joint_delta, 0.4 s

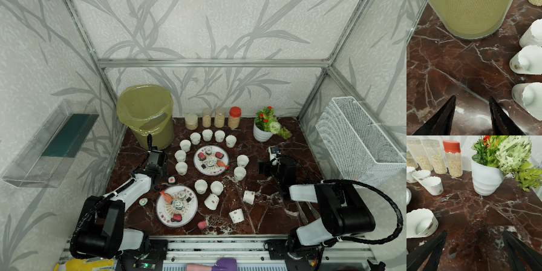R joints 5 89 23 38 1 -6, 382 -272 70, 88 7 -46, 13 -99 9, 94. L joints -10 79 38 -15 -17 -17, 329 284 66, 58 17 -80, 20 -98 -6, 54. Camera -115 56 875, 63 0 -77, 0 -100 0

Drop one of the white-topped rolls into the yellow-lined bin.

L438577673207586431498
